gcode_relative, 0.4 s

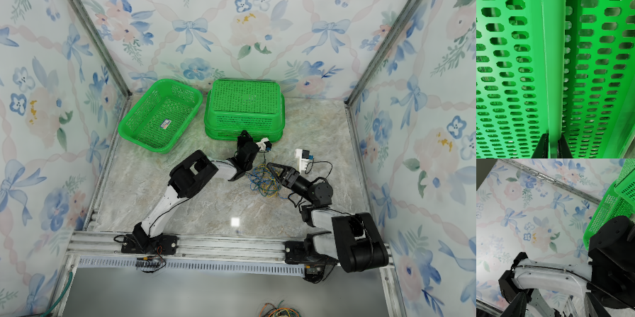R 248 -128 235, 49 85 19, 42 -4 -91, 50. L 490 -36 66, 98 4 -20, -20 0 -98, 10. Camera -125 -18 998, 46 1 -89, 4 -100 2

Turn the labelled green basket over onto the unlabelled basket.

T1 G91 G1 X0.0 Y0.0 Z0.0 A0.0 B0.0 C0.0 S52.1
T2 G91 G1 X-0.6 Y-0.2 Z-10.4 A0.0 B0.0 C0.0 S0.0
